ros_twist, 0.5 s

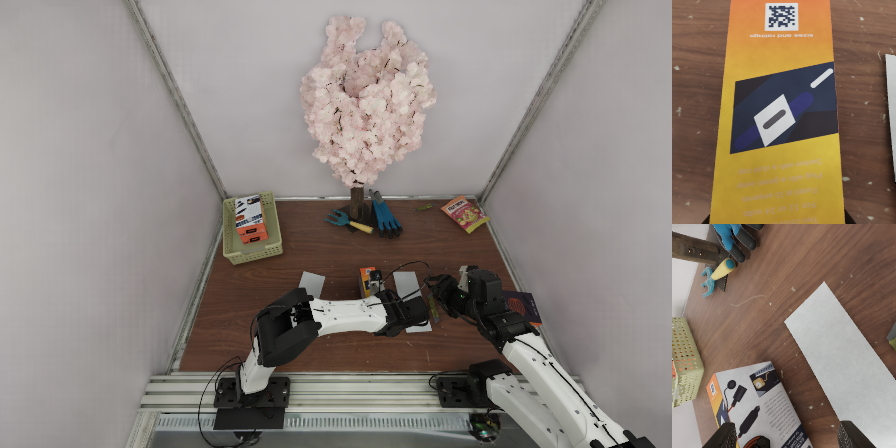R 249 -212 140, 67 38 -64, -39 -56 -74, 59. L 228 -42 80, 63 9 -77, 12 -99 -1, 50. Camera -120 59 887, 64 2 -77, 0 -100 -2

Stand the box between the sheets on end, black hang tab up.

right_twist: {linear: {x: -0.010, y: 0.001, z: -0.006}, angular: {x: -0.10, y: 0.08, z: 0.15}}
right_gripper: {position: 0.003}
left_twist: {linear: {x: 0.003, y: 0.001, z: 0.035}, angular: {x: -0.06, y: 0.05, z: 0.04}}
left_gripper: {position: 0.047}
